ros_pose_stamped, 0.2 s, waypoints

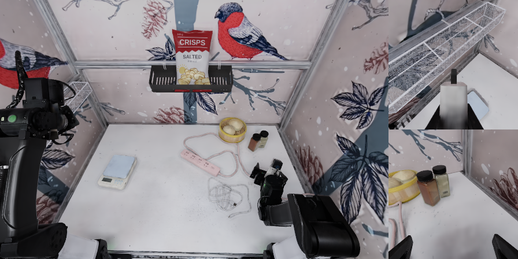R 355 -364 98, 92 -33 -24, -35 -94 -6, 94. L 318 417 413, 58 56 -59, 69 -72 -1, 26. Camera -88 -37 802, 70 2 -71, 2 -100 -1
right_pose: {position: {x: 0.3549, y: -0.3636, z: 0.0979}, orientation: {x: 0.770, y: -0.158, z: 0.612, w: 0.086}}
right_gripper: {position: 0.0944}
left_pose: {position: {x: 0.3184, y: 0.4171, z: 0.4135}, orientation: {x: -0.828, y: -0.331, z: -0.419, w: 0.171}}
left_gripper: {position: 0.0259}

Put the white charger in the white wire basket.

right_pose: {position: {x: 0.3550, y: -0.3637, z: 0.0980}, orientation: {x: 0.770, y: -0.158, z: 0.612, w: 0.086}}
left_pose: {position: {x: 0.3402, y: 0.4259, z: 0.4102}, orientation: {x: -0.835, y: -0.325, z: -0.423, w: 0.136}}
left_gripper: {position: 0.0000}
